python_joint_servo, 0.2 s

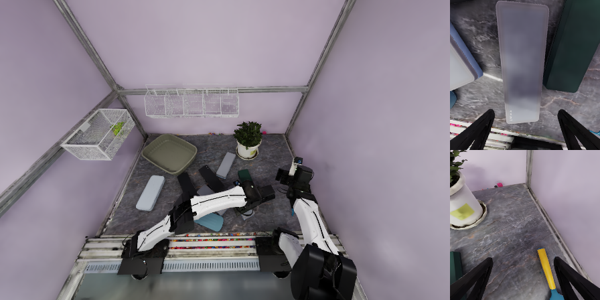R joints -19 59 30 -7 -2 -1, 309 -413 143, 77 -26 -59, -32 -95 0, 89. L joints -74 143 135 -76 -11 -99, 173 -171 67, 19 -3 -98, 42 -90 11, 89. Camera -54 -63 794, 63 -1 -77, -2 -100 0
right.servo_j([-0.338, 1.035, 0.532, -0.125, -0.038, -0.017])
right.gripper.move(0.089)
left.servo_j([-1.286, 2.500, 2.356, -1.335, -0.190, -1.724])
left.gripper.move(0.089)

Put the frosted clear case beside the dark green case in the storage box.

left.servo_j([-1.286, 2.563, 2.348, -1.313, -0.189, -1.716])
